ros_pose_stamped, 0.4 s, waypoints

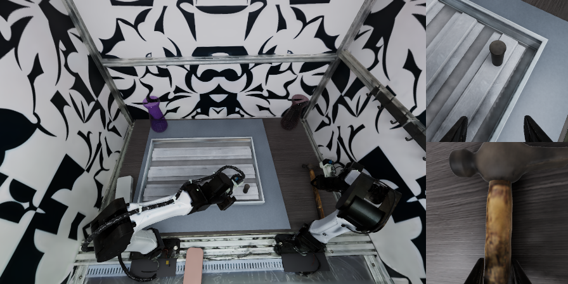R 260 -462 24, 39 17 -90, -12 -97 -23, 26. L 185 -13 113, 33 -55 -77, -86 -51 -1, 56. Camera -101 72 880, 60 -2 -80, -3 -100 0
right_pose: {position: {x: 0.2601, y: -0.4624, z: 0.0242}, orientation: {x: -0.972, y: 0.081, z: -0.194, w: 0.101}}
right_gripper: {position: 0.0255}
left_pose: {position: {x: 0.1853, y: -0.0134, z: 0.1126}, orientation: {x: 0.816, y: -0.469, z: 0.296, w: 0.165}}
left_gripper: {position: 0.0556}

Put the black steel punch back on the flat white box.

right_pose: {position: {x: 0.2595, y: -0.4623, z: 0.0241}, orientation: {x: -0.973, y: 0.080, z: -0.193, w: 0.102}}
right_gripper: {position: 0.0480}
left_pose: {position: {x: 0.1883, y: -0.0178, z: 0.1117}, orientation: {x: 0.816, y: -0.473, z: 0.290, w: 0.164}}
left_gripper: {position: 0.0563}
